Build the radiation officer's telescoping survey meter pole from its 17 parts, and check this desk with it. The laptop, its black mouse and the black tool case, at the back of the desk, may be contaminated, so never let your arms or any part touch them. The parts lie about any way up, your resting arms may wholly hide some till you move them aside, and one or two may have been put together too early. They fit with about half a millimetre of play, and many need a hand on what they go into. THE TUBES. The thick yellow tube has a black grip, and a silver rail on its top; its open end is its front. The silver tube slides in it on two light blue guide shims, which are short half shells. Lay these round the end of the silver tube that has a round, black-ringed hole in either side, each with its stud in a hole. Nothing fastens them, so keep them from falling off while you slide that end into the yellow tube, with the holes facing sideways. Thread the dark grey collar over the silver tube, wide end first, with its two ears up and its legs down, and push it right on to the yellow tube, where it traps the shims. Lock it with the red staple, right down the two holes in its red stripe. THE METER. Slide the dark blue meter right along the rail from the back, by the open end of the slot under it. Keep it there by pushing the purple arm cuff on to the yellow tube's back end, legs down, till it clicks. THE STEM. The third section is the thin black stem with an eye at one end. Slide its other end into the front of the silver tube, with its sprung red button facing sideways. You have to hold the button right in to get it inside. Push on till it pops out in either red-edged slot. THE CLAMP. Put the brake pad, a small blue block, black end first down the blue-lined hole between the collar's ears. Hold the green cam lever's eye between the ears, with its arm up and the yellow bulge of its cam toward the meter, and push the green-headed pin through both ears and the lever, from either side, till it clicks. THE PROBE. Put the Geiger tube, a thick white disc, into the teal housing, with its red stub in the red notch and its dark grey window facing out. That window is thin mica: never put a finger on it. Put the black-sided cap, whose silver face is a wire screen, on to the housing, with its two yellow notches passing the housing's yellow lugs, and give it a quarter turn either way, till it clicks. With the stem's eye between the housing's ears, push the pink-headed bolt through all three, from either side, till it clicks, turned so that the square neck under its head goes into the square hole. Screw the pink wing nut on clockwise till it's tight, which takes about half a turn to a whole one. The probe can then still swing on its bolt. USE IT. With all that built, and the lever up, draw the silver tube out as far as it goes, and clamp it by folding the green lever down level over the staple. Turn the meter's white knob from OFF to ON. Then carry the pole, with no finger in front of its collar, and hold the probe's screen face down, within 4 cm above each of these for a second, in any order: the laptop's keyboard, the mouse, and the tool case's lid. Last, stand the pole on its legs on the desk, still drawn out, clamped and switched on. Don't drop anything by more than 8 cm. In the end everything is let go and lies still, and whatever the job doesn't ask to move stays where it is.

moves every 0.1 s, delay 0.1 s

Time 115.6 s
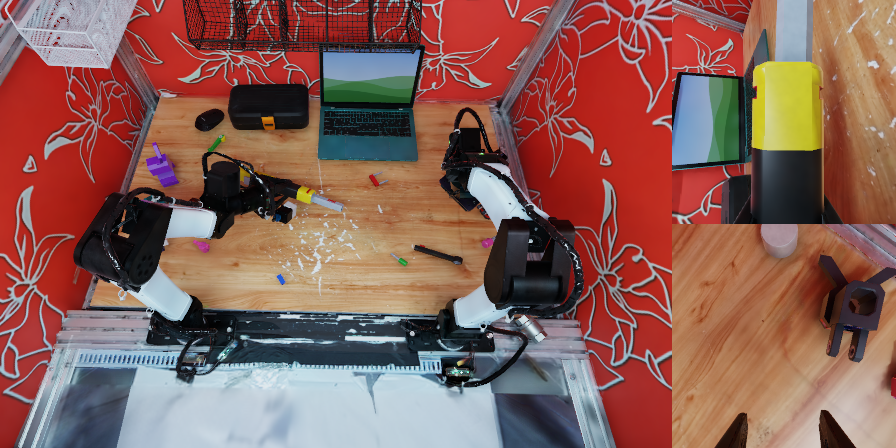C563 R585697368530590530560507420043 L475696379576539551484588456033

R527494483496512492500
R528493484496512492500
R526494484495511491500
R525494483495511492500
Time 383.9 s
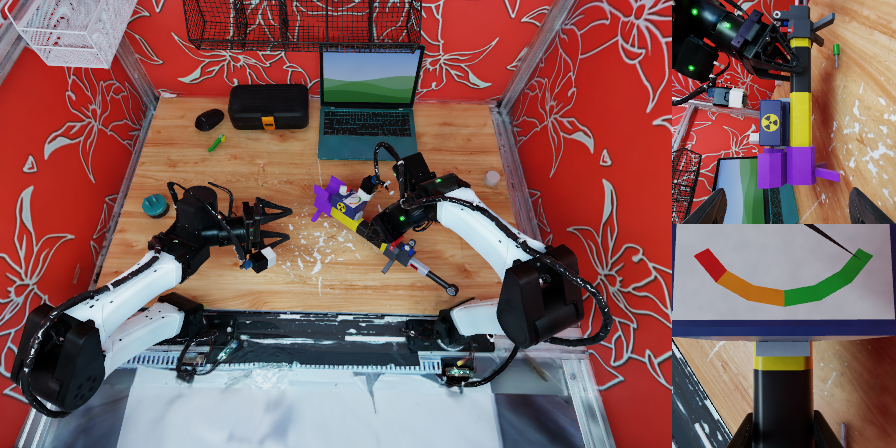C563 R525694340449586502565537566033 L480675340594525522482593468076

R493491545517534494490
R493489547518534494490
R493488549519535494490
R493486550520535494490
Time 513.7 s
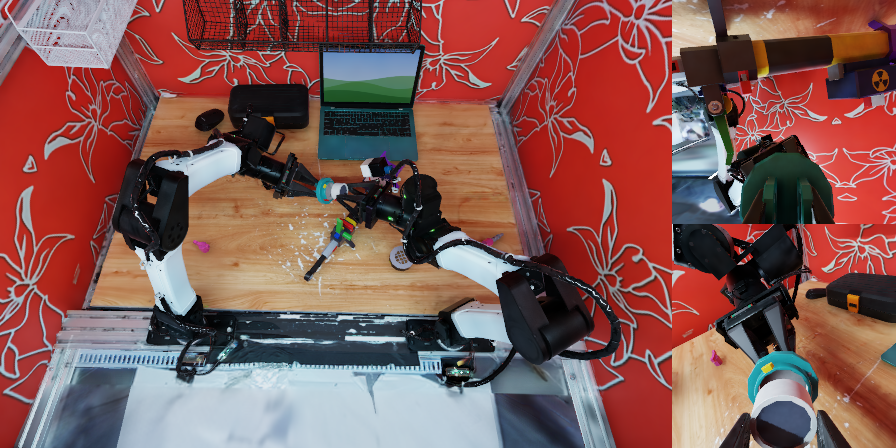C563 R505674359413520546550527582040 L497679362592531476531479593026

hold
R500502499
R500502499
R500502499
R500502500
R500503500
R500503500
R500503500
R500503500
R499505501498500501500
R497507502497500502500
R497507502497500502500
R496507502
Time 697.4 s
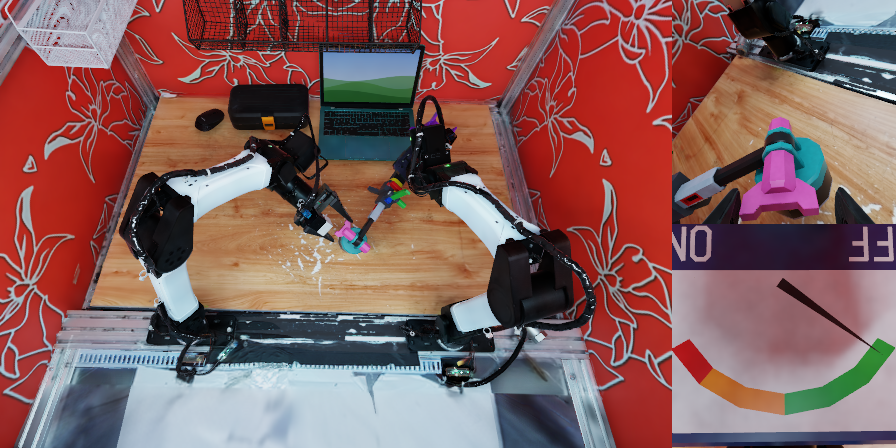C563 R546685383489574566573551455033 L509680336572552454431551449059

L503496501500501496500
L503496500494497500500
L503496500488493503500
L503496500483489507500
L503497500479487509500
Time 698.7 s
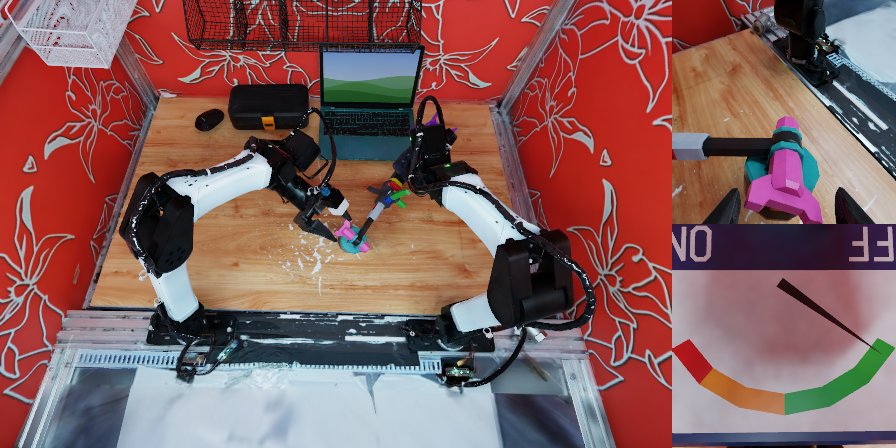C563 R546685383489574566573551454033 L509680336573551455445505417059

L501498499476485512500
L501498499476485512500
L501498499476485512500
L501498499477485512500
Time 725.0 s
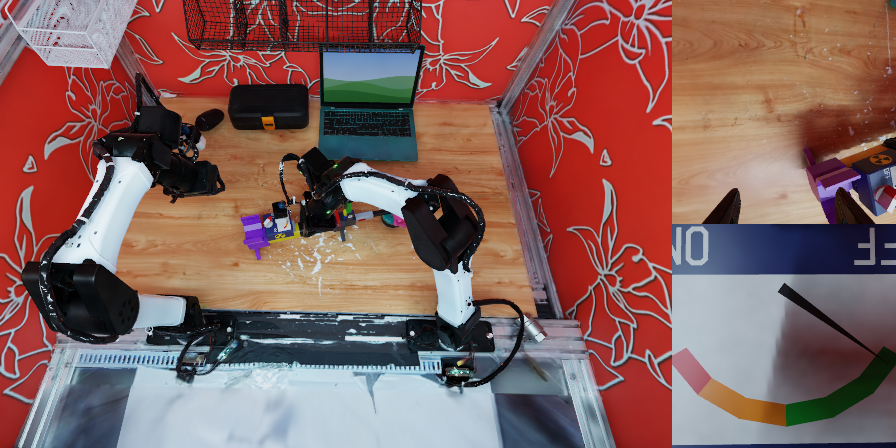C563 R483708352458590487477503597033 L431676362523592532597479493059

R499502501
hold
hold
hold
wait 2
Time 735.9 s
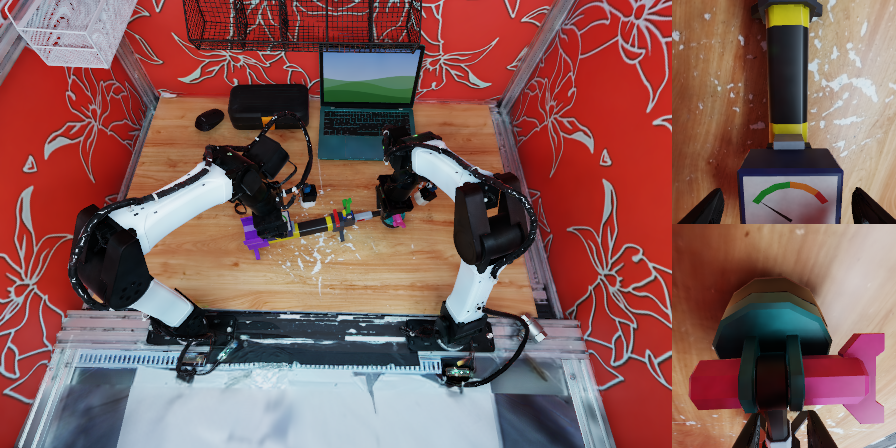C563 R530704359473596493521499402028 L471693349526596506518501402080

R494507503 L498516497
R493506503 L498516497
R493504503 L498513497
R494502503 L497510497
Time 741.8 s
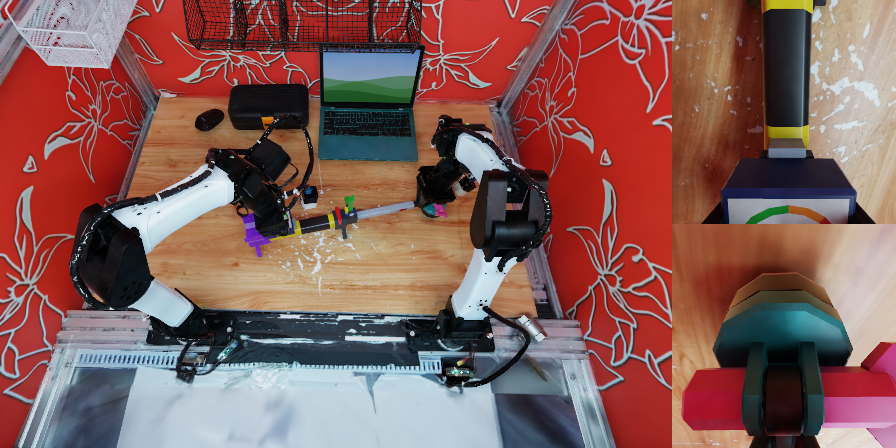C563 R556704366473596495521501402013 L471695348527596506519501402060

R505500502501501497500 L497501498
R505500502501501497500 L497501498
R504500502501500498490 L497501498
R504500502 L496501498
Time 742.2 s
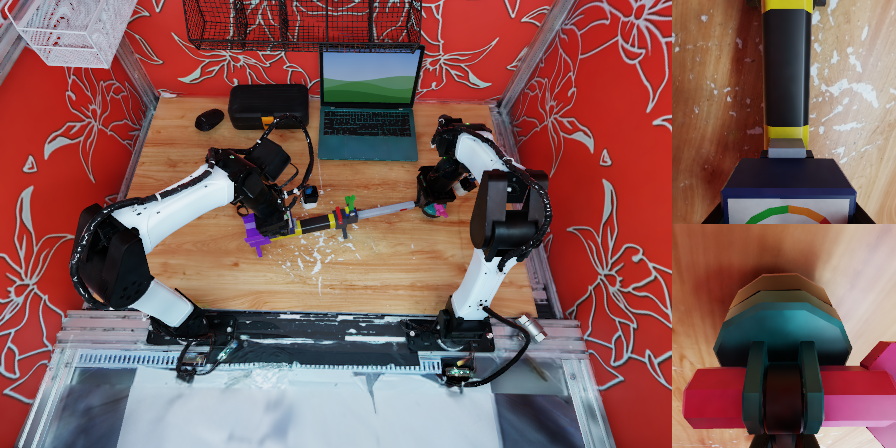C563 R556704366474596495522501402013 L472694348528596506519500402060

R504500502501500498504 L496501498
R504500502 L496501498
R504500502 L496501498
R504500502501500498490 L496501498
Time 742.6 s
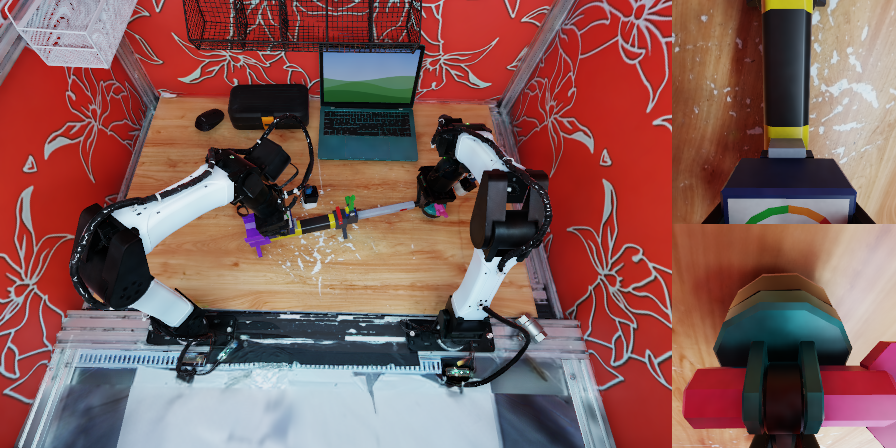C563 R556704366474596495522501402013 L472694348528596506519500402060

R504500502 L496501498
R503500502501500498504 L496501498
R503500502 L496501498
R504500502 L496501498
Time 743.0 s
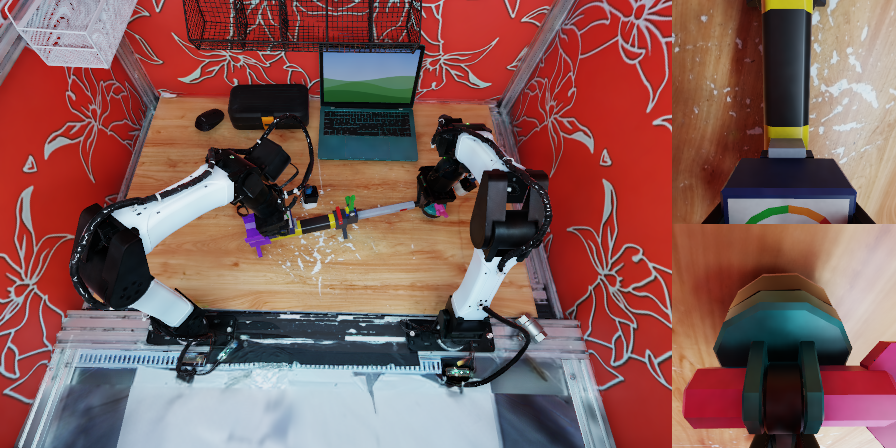C563 R557704366474596495522501402012 L472694348528596506519500402060

R502503502501500499490 L496504498
R501506501 L496507498
R501506501501500499504 L496507499
R500508501 L496510498
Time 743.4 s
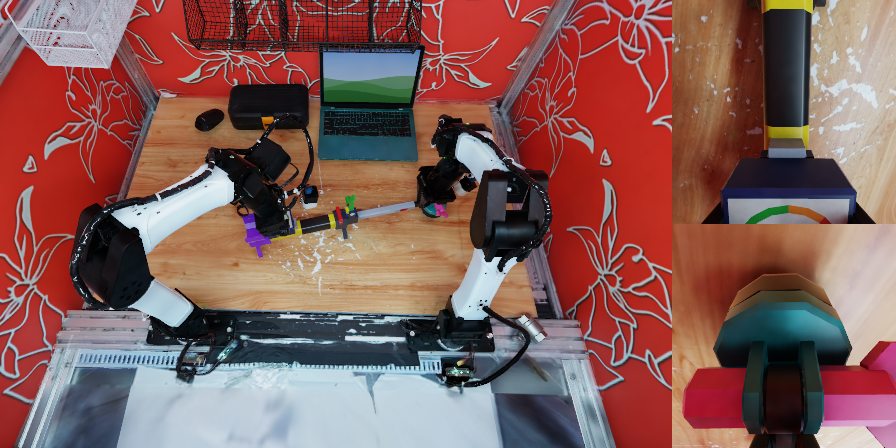C563 R557704366474596495522501402012 L472694348528596506519500402060

R498511500500500500500 L496513498
R498511499500500500490 L496513498
R498511498 L495513497
R498510498499500500504 L495512497
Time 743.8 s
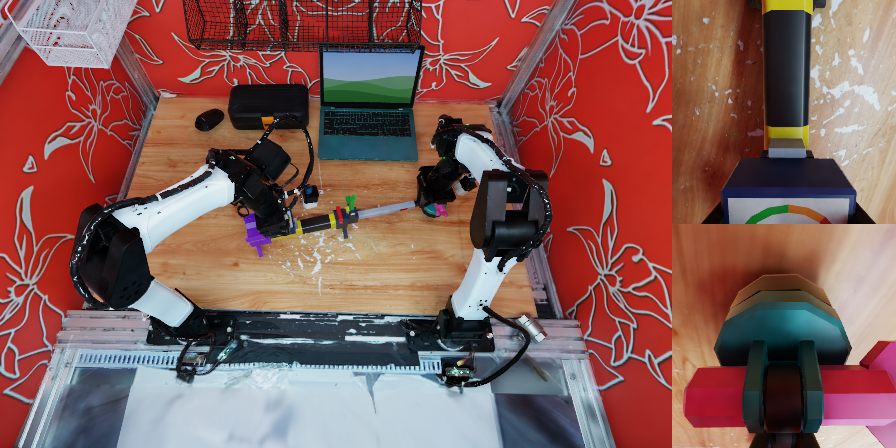C563 R557704367475597496522501402013 L472695349528596506519501402060

R498509498 L495511497
R498508498 L495511497
R497508498499500501490 L495511497
R497507498 L495510496
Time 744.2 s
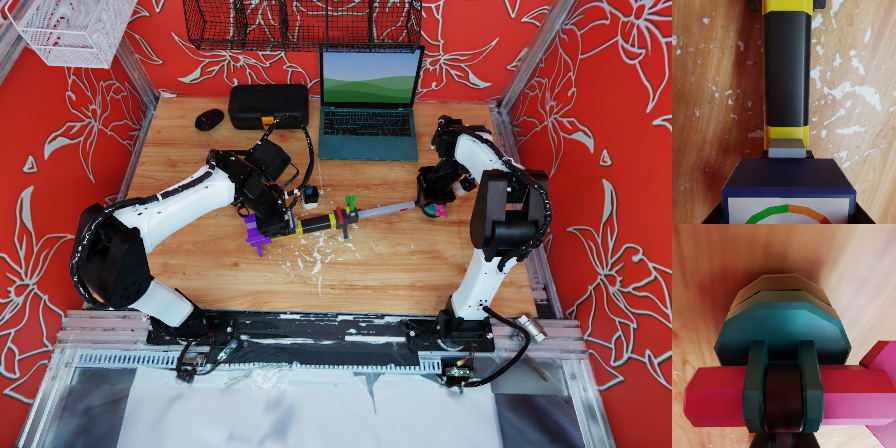C563 R557705367475597496522502402013 L472695349528596507519501402060

R497505498499500501504 L495508497
R497504498 L495506497
R497504498 L495506497499500503500
R498503498499500501490 L495506497
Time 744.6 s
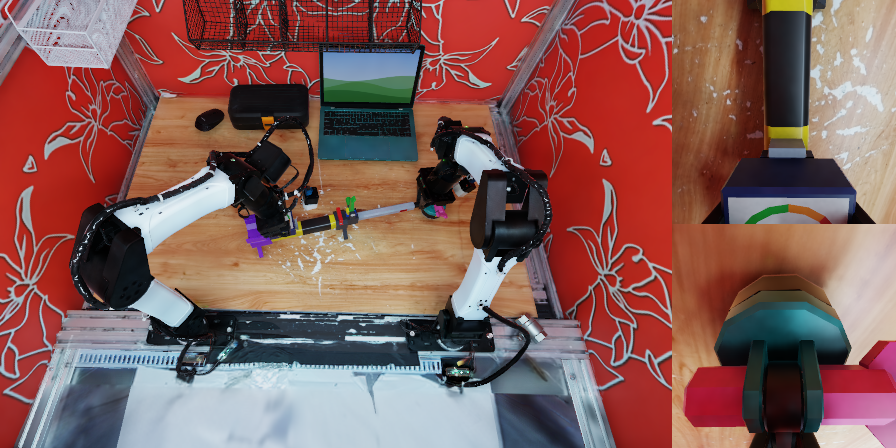C563 R557706367475597496522502402013 L472696349528596507519501402060

R498503499 L495505497
R498502499499500501504 L495505497
R498502499 L495504497
R498502498 L496504497
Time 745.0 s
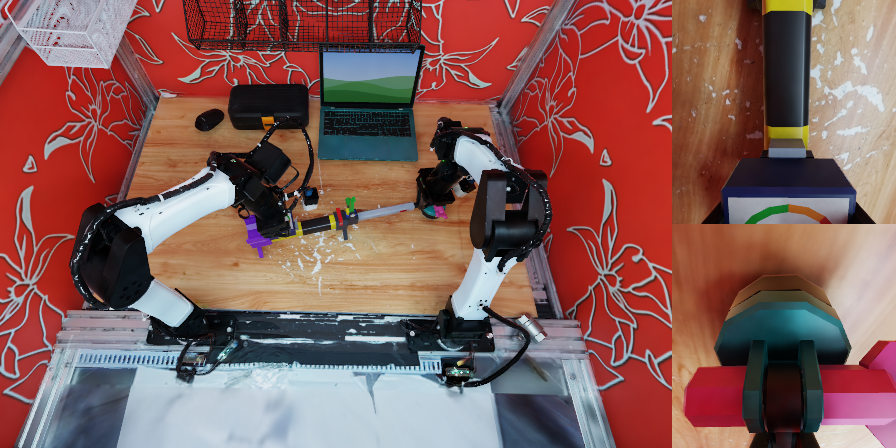C563 R557706367475597496522502402013 L472697349529596507519501402060

R498502498499500501490 L496503497
R498501499 L496503497
R498501499499500501504 L496502497
R498501499 L496502497
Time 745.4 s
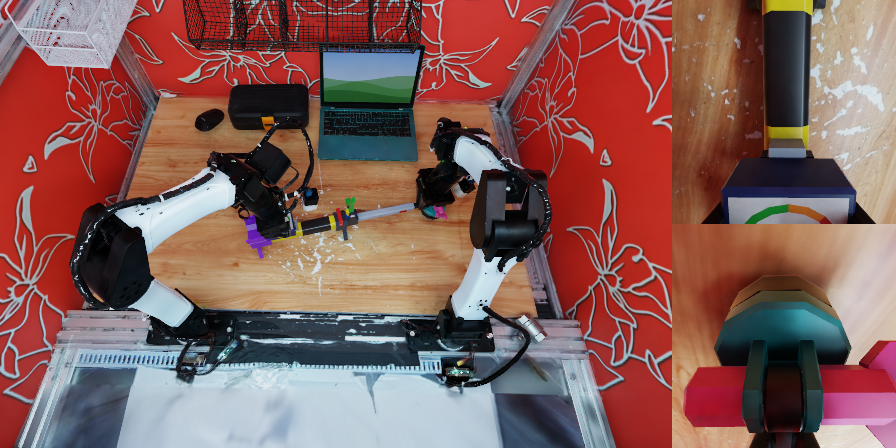C563 R557707367475597496522502402012 L472697348528596506519501402060

R498501499 L496502497
R498500499499500501490 L496502497
L496502498
R498500499499500501504 L496502498
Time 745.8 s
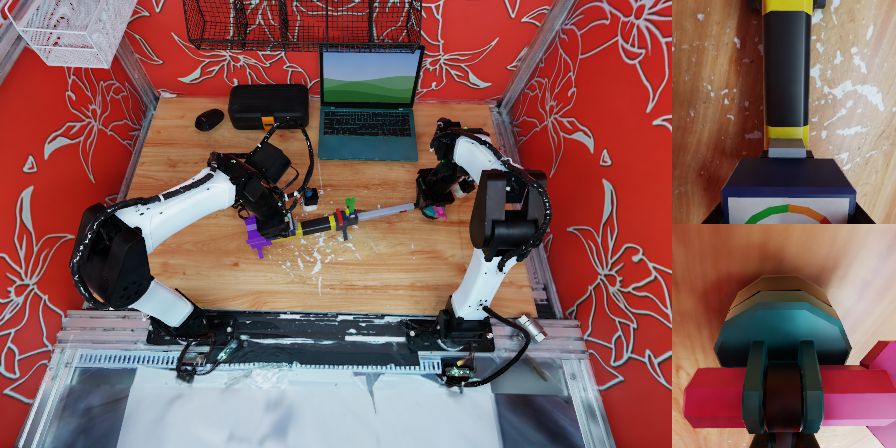C563 R557707367475597496522502402012 L472697348528596506519501402060

L496502498
L496502498
R499500499499500501490 L497502498
L496502498
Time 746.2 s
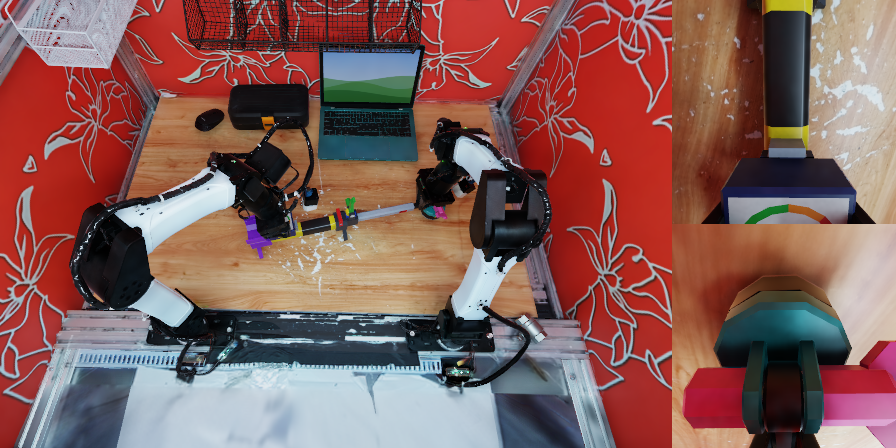C563 R557707367475597496522502402012 L472697348528596506519501402060

R498500499499500501516 L496502498499500502519
R498500499499500501516 L496502498499500502519
R497500499499500502513 L500502499499500500512
R486495496499499508500 L508505506
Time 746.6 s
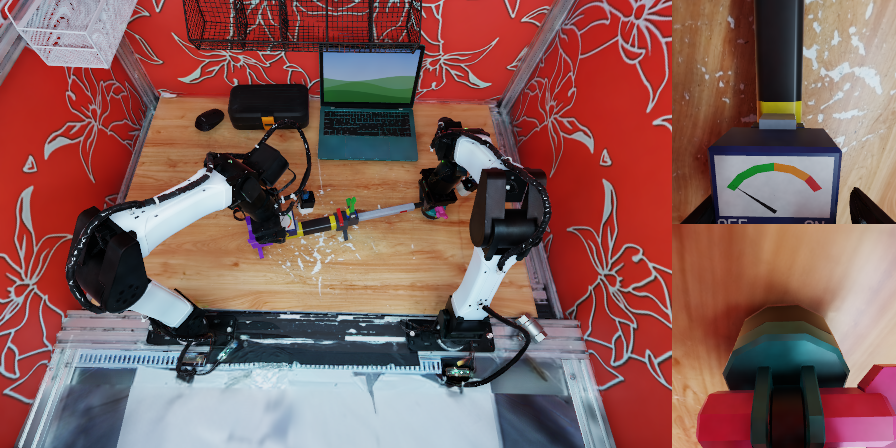C563 R560708368481598497521501402027 L468696346523597505519501402077

R486495496499499507500 L510505508501500496500
R486495496499499507500 L510505508501500496500
R487495496499499507500 L509505507500500496500
R488495496499499507500 L508503505500500497500
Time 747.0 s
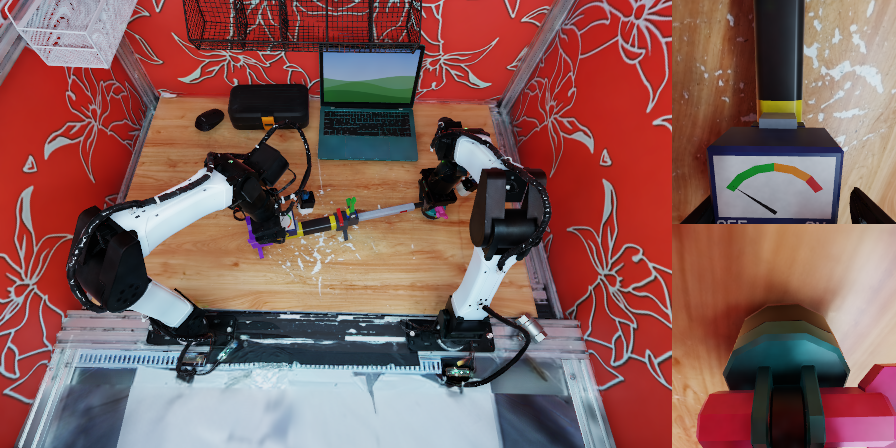C563 R560708368481598497521501402027 L469697347524597505519501402077

R490496496499499506500 L506501502
R493496497499500504500 L504500500
R496497499 L502499499
R498498500
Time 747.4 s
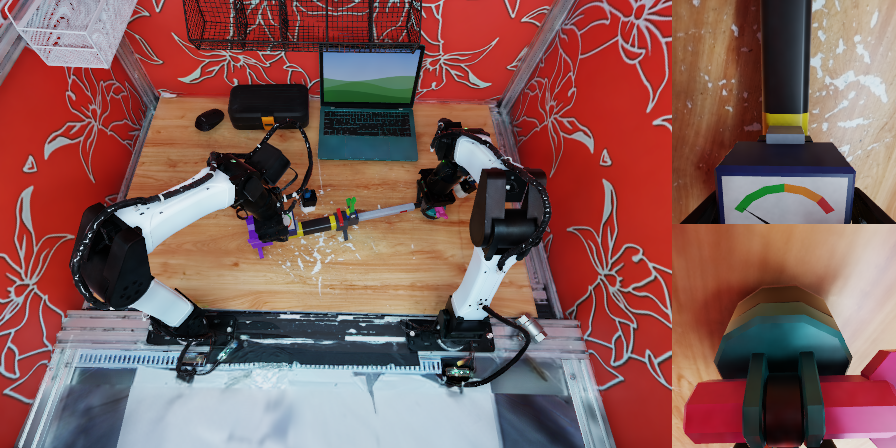C563 R558708367476597496521501402027 L470698348526596506519501402077

R500498501
R500498501
R501498501
R501498501
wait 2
R500486500501499500500 L498486499
R500472500500499501500 L496473499
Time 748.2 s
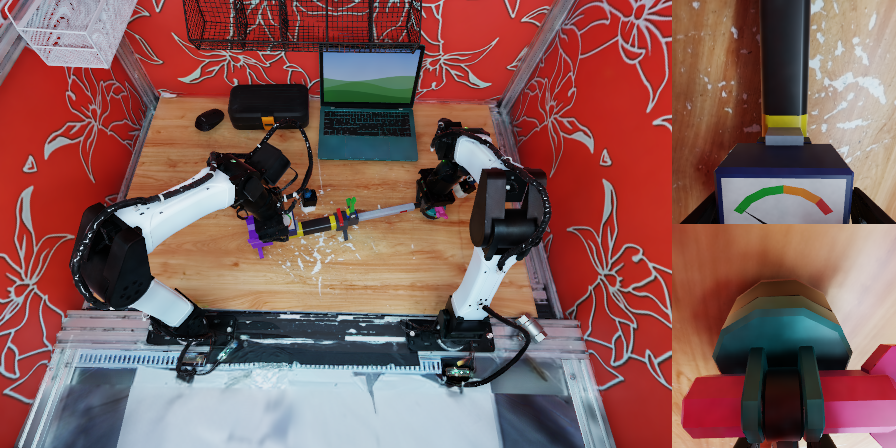C563 R557707367475597496521501402027 L471697348526596505519500402077

R500460499500499502500 L495460499
R500455497499499503500 L494452499
R500470492498498503500 L493464497
R500486489496499502500 L492478495
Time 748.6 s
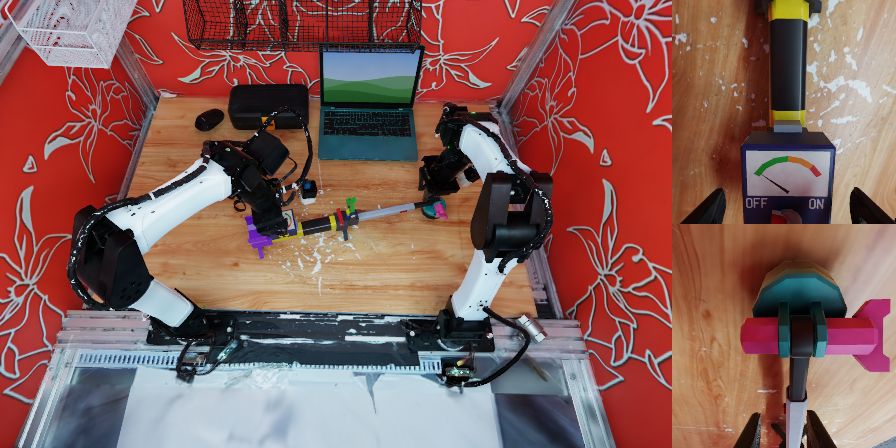C563 R557695370474597499521504402027 L471688349526596506520501402077

R501499489496499501500 L493490494
R501502492497499501500 L495492497
R502502496 L497492500
R502502496 L497491501
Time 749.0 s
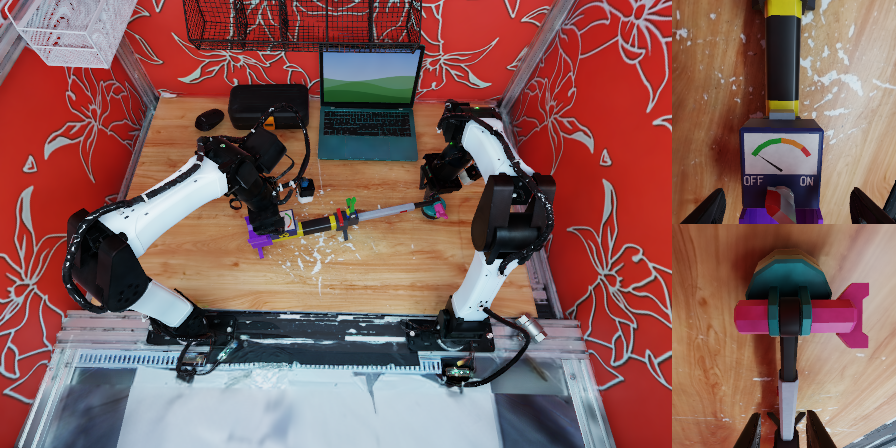C563 R557693368473596496522502402027 L469686347525597504520499402077

R502502497 L498491501
R501502497 L500492501
R500502497 L500495501
R500502498
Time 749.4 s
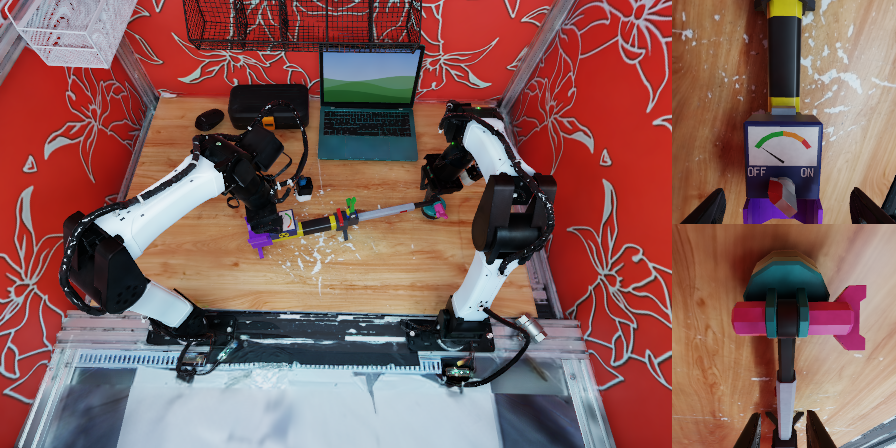C563 R557693367473596496522502403027 L469684347526596505519500402078

hold
hold
hold
R496498499502496498473 L486497500
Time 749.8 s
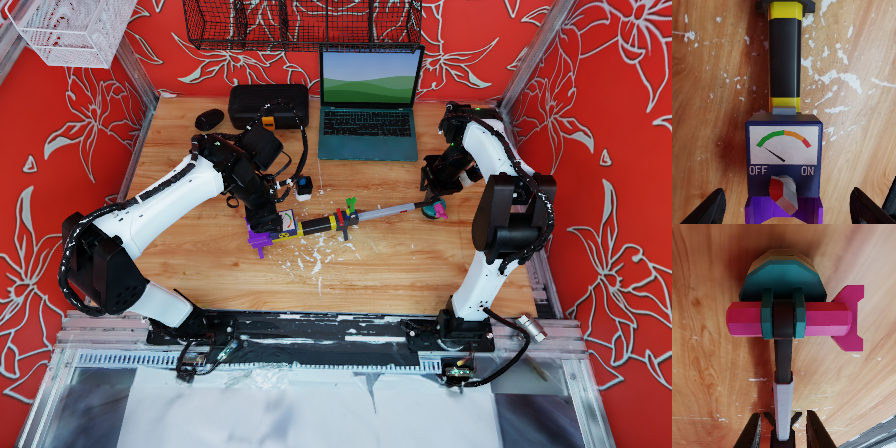C563 R557693367472596495522501403027 L469684347526596506519501402078

R492496498504491497473 L471493500
R488495498506487496491 L459490499
R490496499505489497500 L470494495
R489497500506488496500 L471497492498504501500
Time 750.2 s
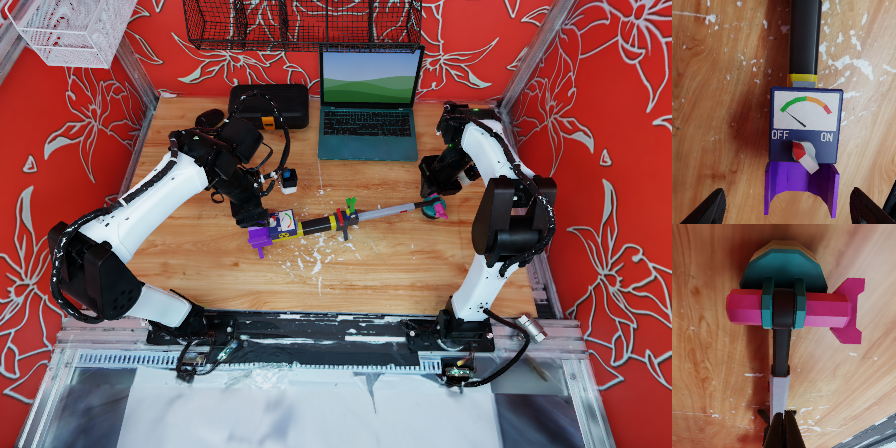C563 R555692365473596495529503404000 L460680350527596509523503403078

R490497501506487496500 L469498491497504502500
R488497501507484495500 L460496492497503501500
R491497503506487496500 L470497492497503501500
R489496502508485495500 L486500491497504501500
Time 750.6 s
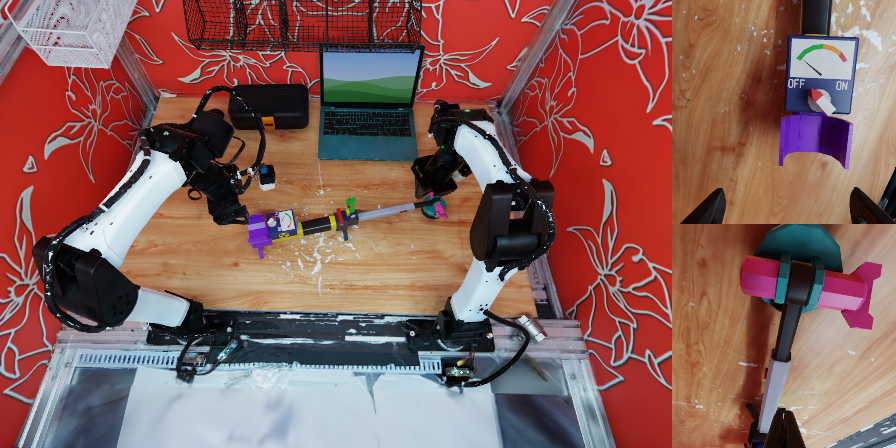C563 R552691364476597496540506409000 L449678350526596509524503403078

R487495501509482494500 L499502492497505500500
R482493500511477493500 L503502495498504500500
R480492500512475493500 L503502496498503500500
R481493501512475493500 L503502497
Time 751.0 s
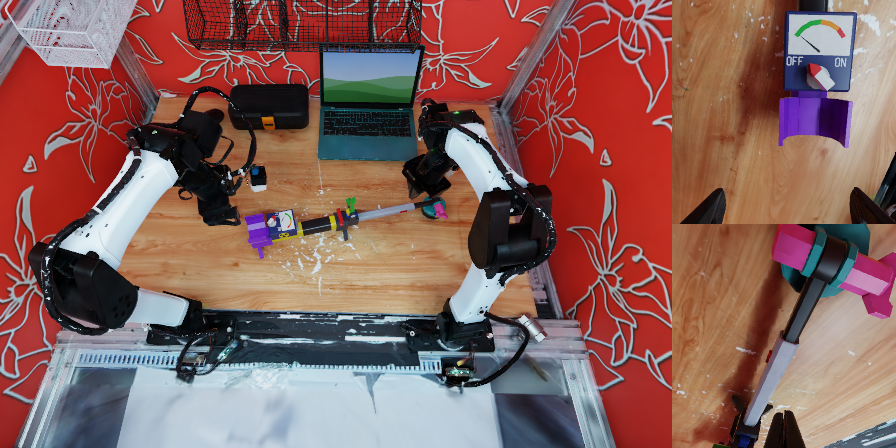C563 R548689362480598499557510418000 L446678349526596507521502402078

R482494502512475493500 L503502497
R482494503513475492500 L502502498
R482493503513475492500 L502502499
R481492503513475493500
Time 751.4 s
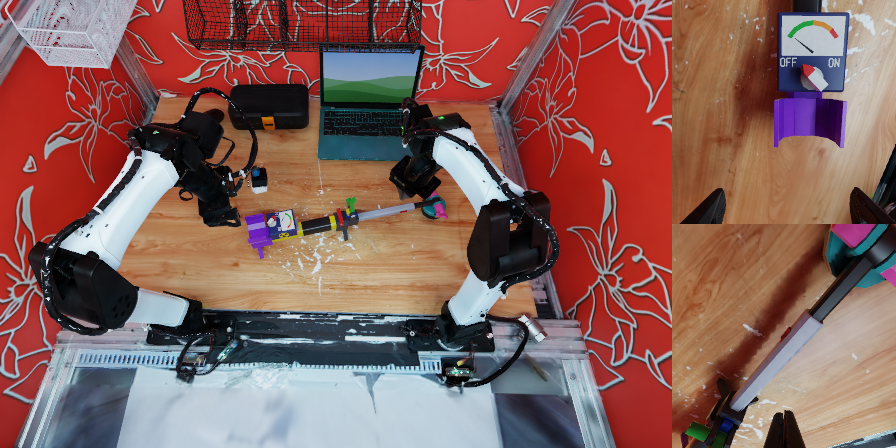C563 R542688360485599503576513436000 L446678348526596506520501402078

R481491504513475493500
R481492503513475493500
R480492504514475493500
R480492504514475493500
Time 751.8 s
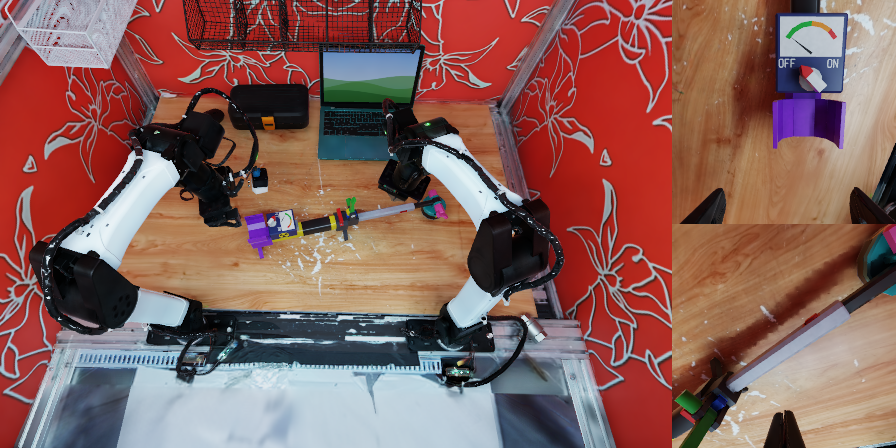C563 R537686358489599509590513459000 L447678348526596506519501402078

R480491505514475493500
R479491505514475494500
R479491505514475494500
R479491505514477494500
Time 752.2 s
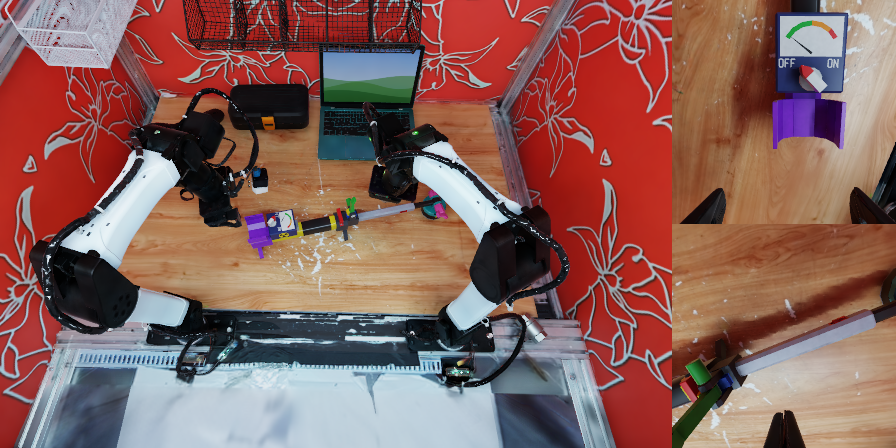C563 R532684357492598516598511484000 L447678348526596505519500402078

R481491506513480495500
R483492507512483496500
R488494508509488497500
R489494508509490498500
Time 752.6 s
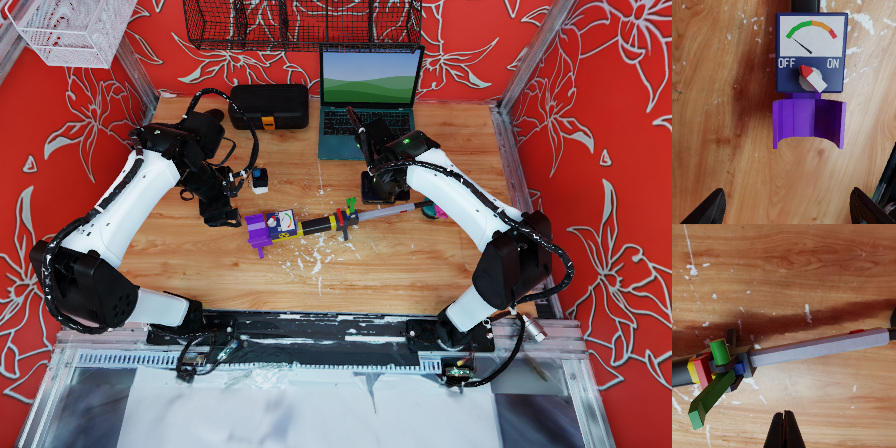C563 R528682356492597522600507505000 L447678348526596505519500402078

R489494508509490498500
R486493507509489498500
R485492506509489498500
R486493507509490499500
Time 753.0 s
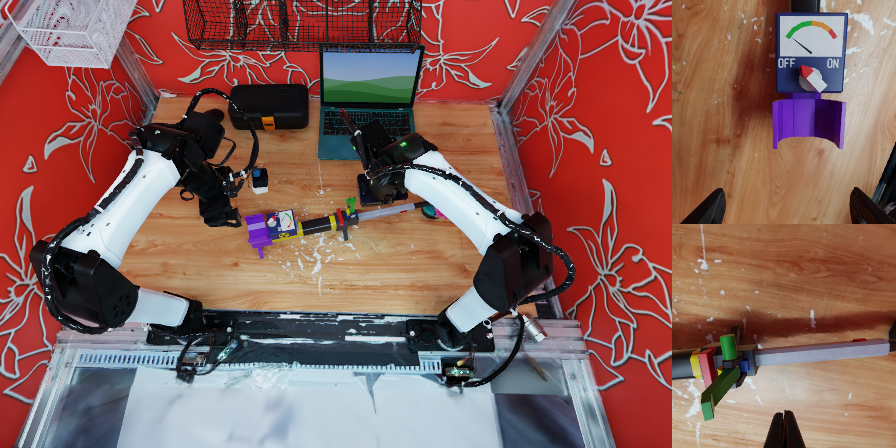C563 R527681356493597524599504515000 L447678348526596505519500402078

R489493508508493500500
R491494509507496500500
R492495508506498501500
R492496508505499501500
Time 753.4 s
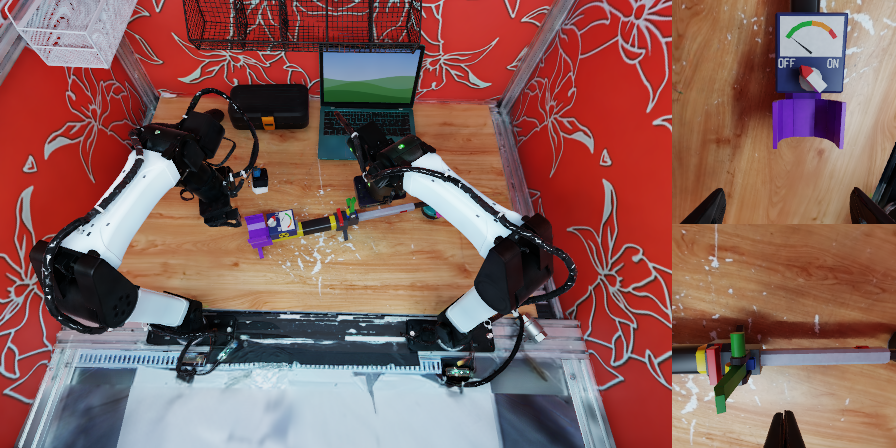C563 R525681356492596526598502521000 L447678348526596505519500402078

R492496508505499501500
R493496508505499501500
R493496507504499501500
R495497505503500501500
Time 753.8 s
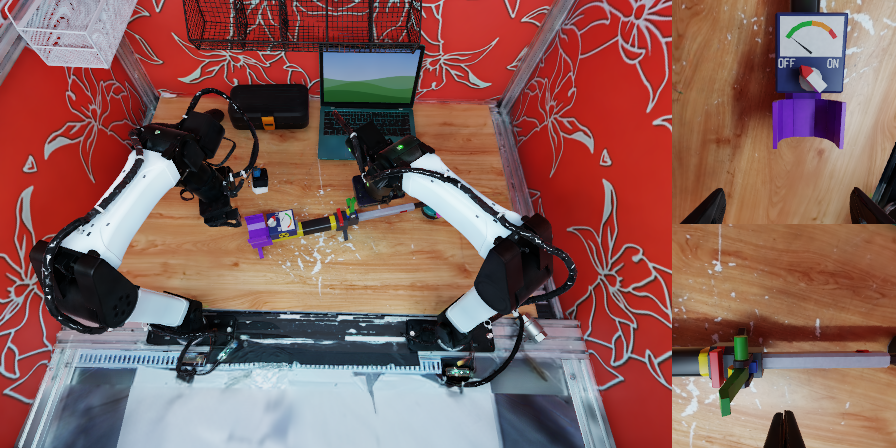C563 R524680357492596528597502522000 L447678348526596505519500402078

R497498504
R498499503
hold
hold
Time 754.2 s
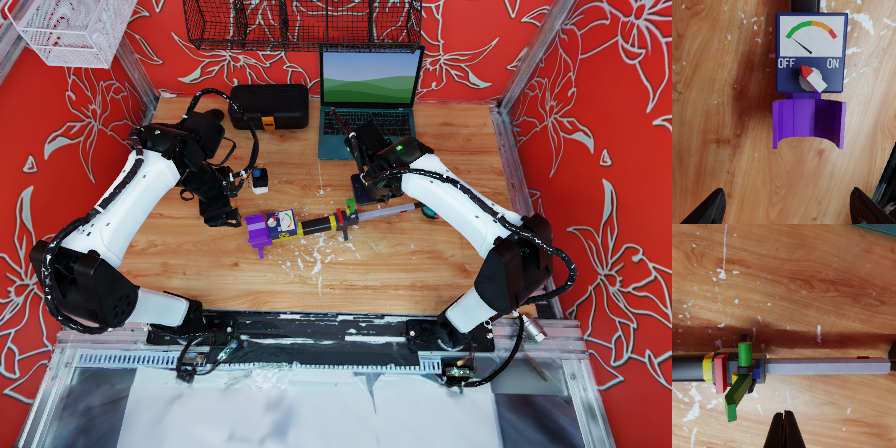C563 R524680358491595530597501523000 L447678348526596505519500402078

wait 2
R499511500
R499522500
R492523498
R486519494
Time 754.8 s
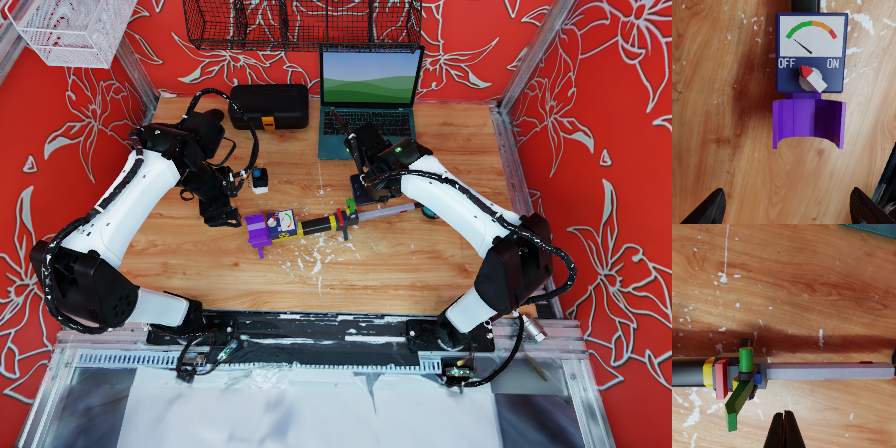C563 R523682359491595531597502523000 L447678348526596505519500402078

R475508493
R471504492
R470505493
R472508494500503499500
